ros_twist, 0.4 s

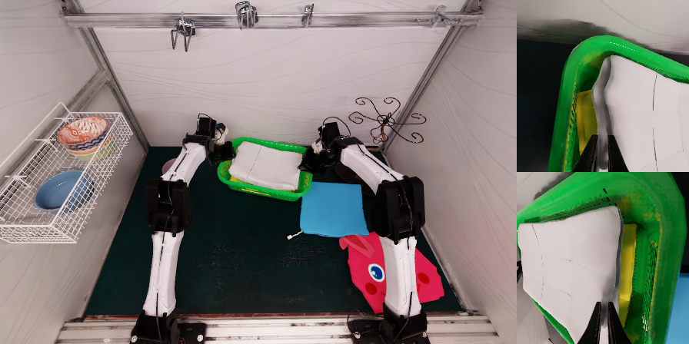R 534 -118 112, 35 48 -81, -24 -79 -57, 9. L 608 156 111, 49 -47 -73, -19 -88 44, 9. Camera -58 60 793, 64 -1 -77, -1 -100 0

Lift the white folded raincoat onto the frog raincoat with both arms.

right_twist: {linear: {x: -0.001, y: -0.003, z: -0.002}, angular: {x: 0.00, y: 0.00, z: 0.00}}
right_gripper: {position: 0.000}
left_twist: {linear: {x: 0.002, y: 0.007, z: 0.000}, angular: {x: 0.00, y: 0.00, z: 0.00}}
left_gripper: {position: 0.000}
